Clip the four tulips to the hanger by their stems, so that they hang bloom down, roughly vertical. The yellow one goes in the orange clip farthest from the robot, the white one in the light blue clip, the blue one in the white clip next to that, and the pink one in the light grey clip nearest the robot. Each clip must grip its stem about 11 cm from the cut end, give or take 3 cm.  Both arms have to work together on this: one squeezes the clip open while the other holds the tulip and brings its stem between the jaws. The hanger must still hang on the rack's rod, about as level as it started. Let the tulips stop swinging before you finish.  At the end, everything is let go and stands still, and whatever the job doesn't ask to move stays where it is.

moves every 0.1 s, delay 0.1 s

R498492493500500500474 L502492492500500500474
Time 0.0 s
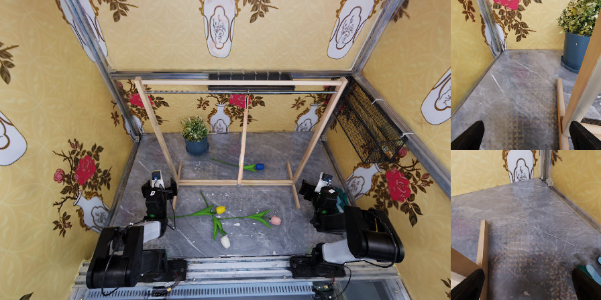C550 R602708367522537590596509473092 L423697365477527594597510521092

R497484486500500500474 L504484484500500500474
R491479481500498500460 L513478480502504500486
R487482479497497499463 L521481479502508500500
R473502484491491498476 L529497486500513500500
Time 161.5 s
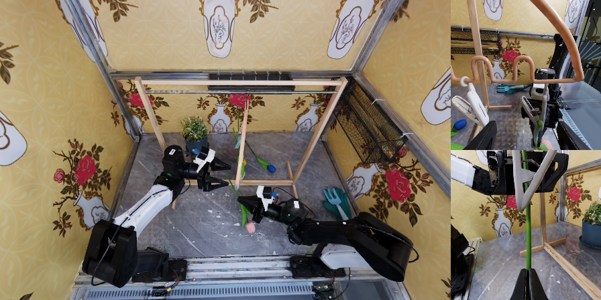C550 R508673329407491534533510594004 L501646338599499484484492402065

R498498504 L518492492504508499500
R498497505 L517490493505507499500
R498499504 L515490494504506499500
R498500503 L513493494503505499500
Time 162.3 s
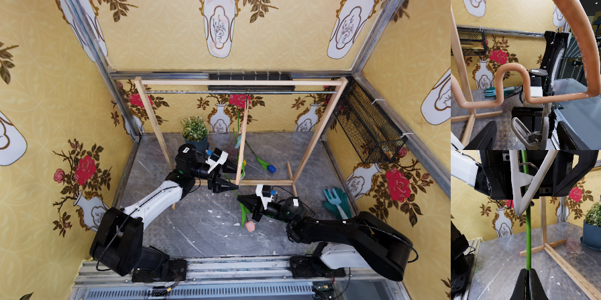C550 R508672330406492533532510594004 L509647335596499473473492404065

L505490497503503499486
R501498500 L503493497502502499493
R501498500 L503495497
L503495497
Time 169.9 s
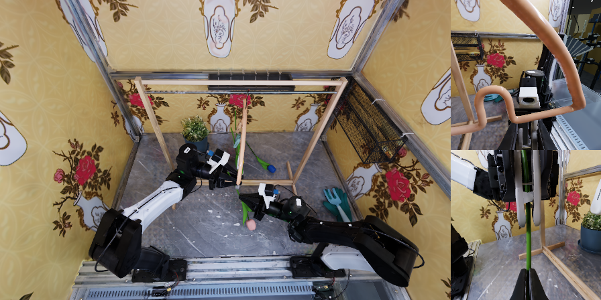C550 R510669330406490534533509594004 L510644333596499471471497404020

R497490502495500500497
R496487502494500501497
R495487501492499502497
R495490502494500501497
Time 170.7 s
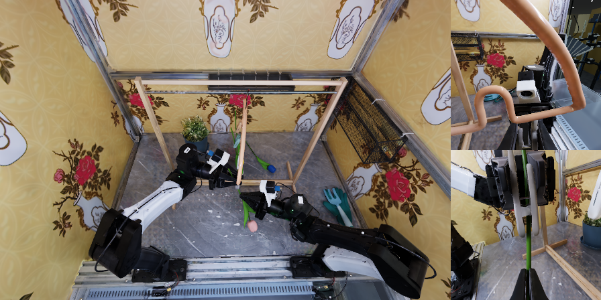C550 R510667330406492534533515593004 L510644333596499471471496404020

R496493502
R497494502
R498497501
hold
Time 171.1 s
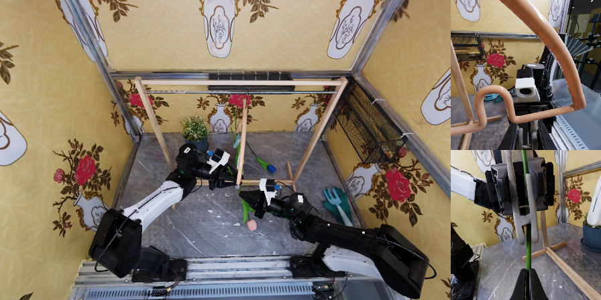C550 R509665331406491534533516593004 L510644333596499471471496404020

hold
hold
hold
hold
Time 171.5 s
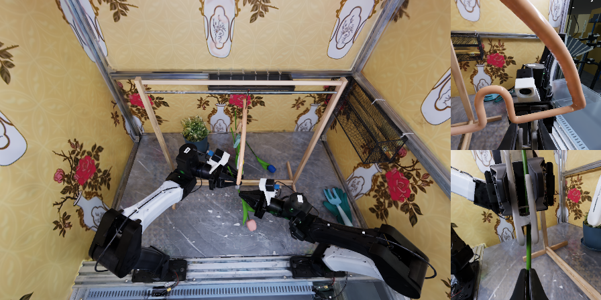C550 R509665331406492534533516593004 L510644333596499471471496404020

R499500499 L500500501
R499500498499500500497 L501500502
R499500498 L501500502500500500504
R500500499498500501497 L501500503
L501500502
L501497500503502499500
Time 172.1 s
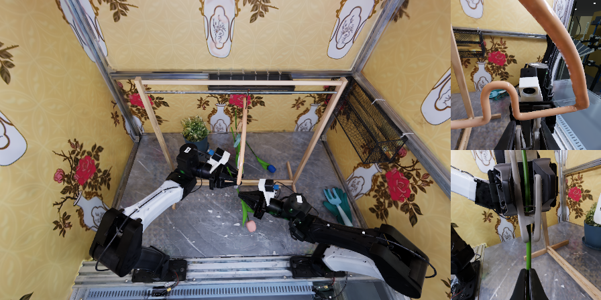C550 R509665330406492534533517593004 L511645334596499473473493404024

L500497499504502499500
L500496499504502499500
L500496498504502498500
L500496498505502498500
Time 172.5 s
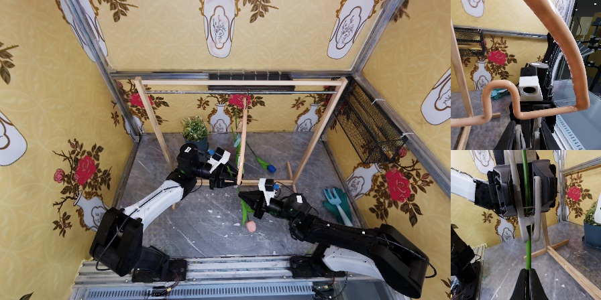C550 R509665330407492535533518593004 L511646334596499473473491404025

L500496498505502498500
R500499498 L500496498505502498500
R500499498 L500496498505502498500
R500499498 L500496498504501498500
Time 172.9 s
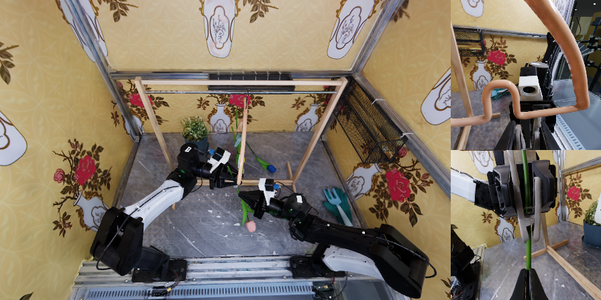C550 R509665331407492535533519592004 L511646334596499472472492404025

L500496498504501498500
L500496498503500499500
L500496499
L500496499
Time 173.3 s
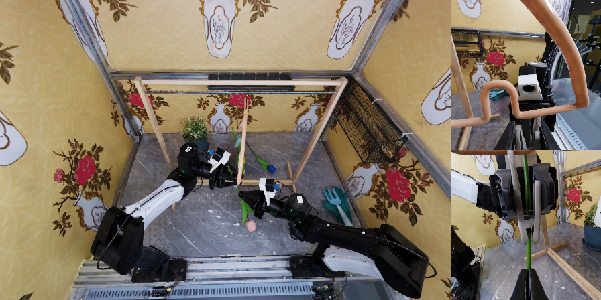C550 R509664330407491535533518593004 L511646334596499471471494404025

R500502500 L500496499
R500502500 L500496500
R500502500 L500497499
L500496499
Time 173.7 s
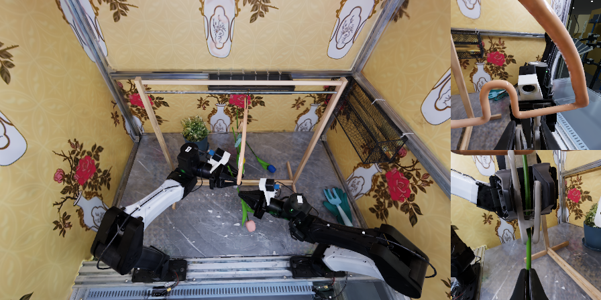C550 R509664330407491535533518593004 L511646334596499471471495404025

L500496499
R500502500 L500497500
L500497500
L500498501
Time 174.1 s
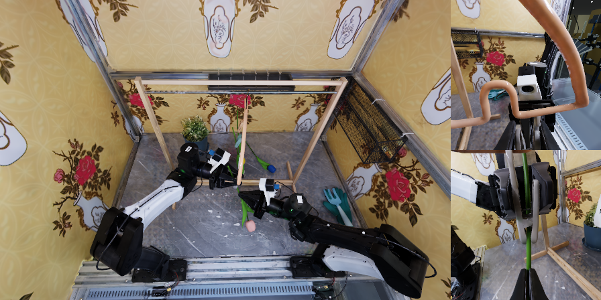C550 R509664330407491535533518593004 L511645334596499471471494405025

L500498501
L500498501
L500498501
R500504500 L500498501
R500506501 L500498501
R499507501 L500498501
R499507502 L500498501
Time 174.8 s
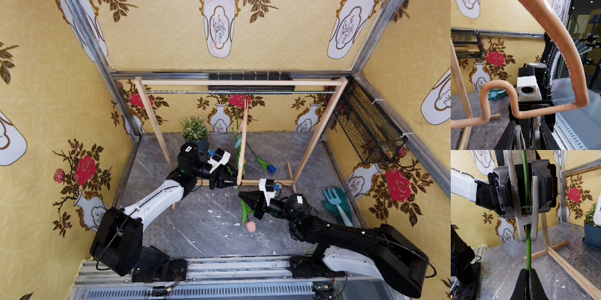C550 R509665330407491535533518593004 L511645333596499471471494405025

R499504502
R499502501
hold
hold
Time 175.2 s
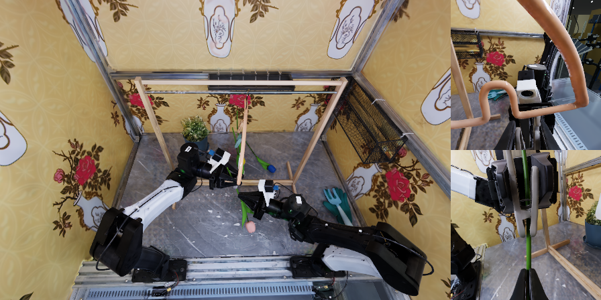C550 R508666330406492534532518593004 L511645333596499471471494405025

R500501502
R500502502
hold
hold
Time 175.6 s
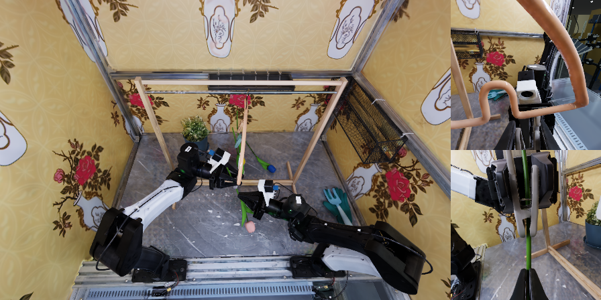C550 R508667330406491534532518593004 L511645333596499471471494405025

hold
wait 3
R500500500 L500499501
L501499502
L501500503
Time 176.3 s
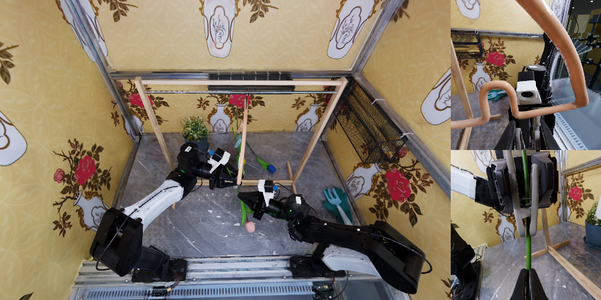C550 R508666330406491534532518593004 L511645333596499471471495405025

R500500499499501500497 L501500503
L501502503500500500504
L501502504
L501503504
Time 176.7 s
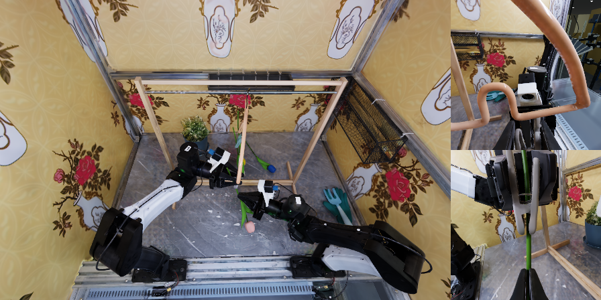C550 R508667330406491534532518593004 L511644334596499471471496404027

R501500501498501500497 L501504504
L501505504499501500506
L501505505499501501506
R500501502 L501506505498501501510
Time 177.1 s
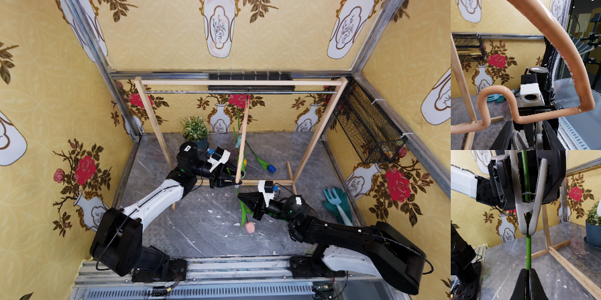C550 R508666329406491534532519593004 L511643334596499472472498404032

R500501502 L501507503497501501508
L501510502496501502528
R500497499 L501511502495501502525
R500497498 L501511502495501502513
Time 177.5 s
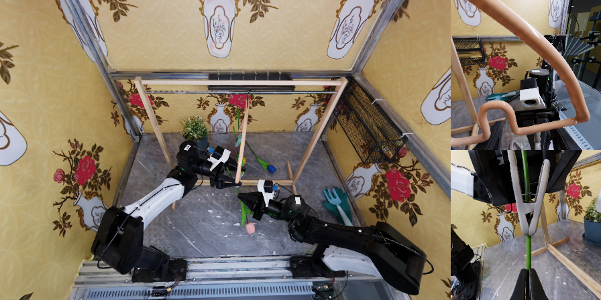C550 R508667330407493536534520592004 L511642335596498471471500404058

R499497498 L501510501495500502500
R499497498 L500508500496500502500
R500497498 L499506499497500502500
R500497498 L489505503497498502500
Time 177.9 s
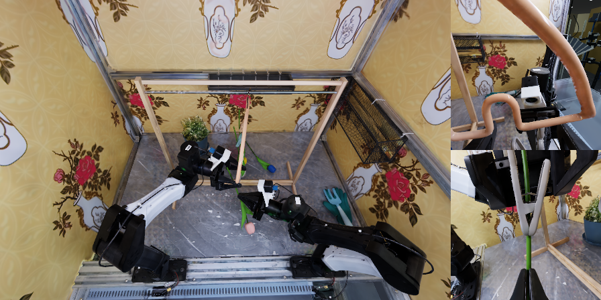C550 R508667330407493536534521592004 L512643335596498471471498404065

R500498499 L479505506498495501500
R500497499 L470502508499493500500
R500498499 L469497506502493500500
R500498499 L475492502504495499500
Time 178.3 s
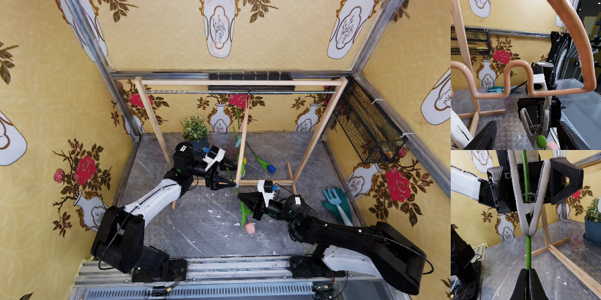C550 R508667330407493535533520592004 L506647339597499477477492403065

R500498500 L480492500504496499500
R500498500 L483495500503497499500
R500498500 L485497500502497499500
R500498500 L487496500502497499500
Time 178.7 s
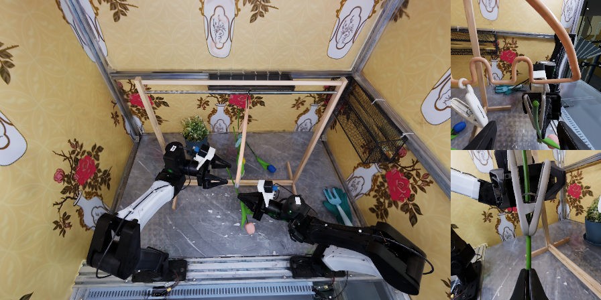C550 R508667330407493535533520592004 L499646340598499482482493402065

L488494499503497499500
L489492498504497499500
L489492498504497499500
L489494499503498500500
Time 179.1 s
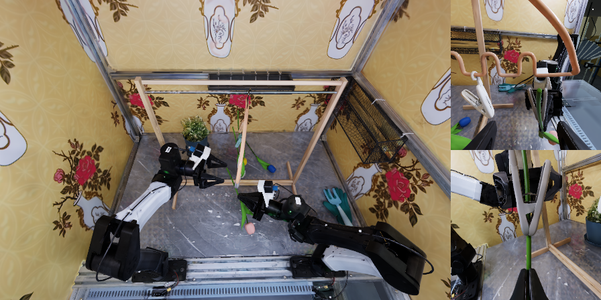C550 R508667330406492535532520592004 L496646341599499485485493401065

L492495498
L495496498
L497494497503500499500
L498493497504499499500
